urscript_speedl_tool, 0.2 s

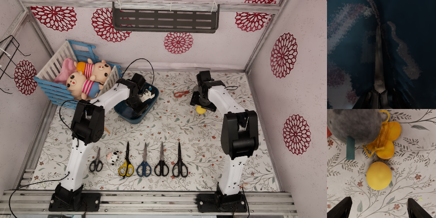R 222 832 551, 11 95 30, 94 0 -34, 79. L -96 900 553, 23 97 7, 68 -11 -72, 30. Camera 918, 2 85 53, 100 -2 0

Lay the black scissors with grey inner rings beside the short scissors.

speedl(in_tool([0.000, 0.000, 0.000, 0.00, 0.00, 0.00]), a=5) # right
rq_move(39) # right
speedl(in_tool([0.004, 0.001, 0.002, 0.01, 0.00, 0.02]), a=5) # left
rq_move(255) # left
